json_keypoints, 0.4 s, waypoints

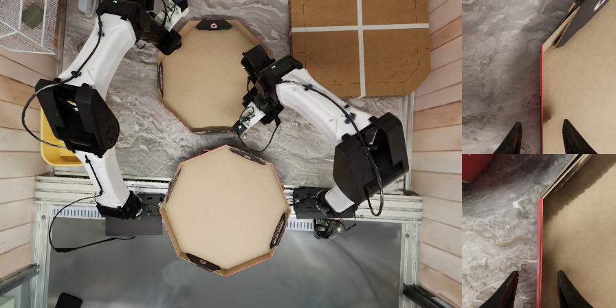R 275 -92 26, -17 15 -97, 70 71 -1, 44. L 512 160 32, 26 -25 -93, -70 -72 0, 43. Camera 139 -13 739, 2 0 -100, -3 -100 0
{"right": {"points": [295.3, -109.8, 142.6, 252.3, -114.5, 26.2, 297.4, -68.6, 25.4]}, "left": {"points": [480.9, 189.6, 144.2, 490.3, 137.7, 32.0, 533.9, 182.7, 32.3]}}

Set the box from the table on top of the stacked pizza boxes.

{"right": {"points": [294.7, -109.6, 146.4, 251.0, -113.5, 30.2, 296.1, -67.9, 29.4]}, "left": {"points": [482.9, 188.7, 141.4, 491.7, 135.8, 29.4, 535.9, 181.9, 29.3]}}
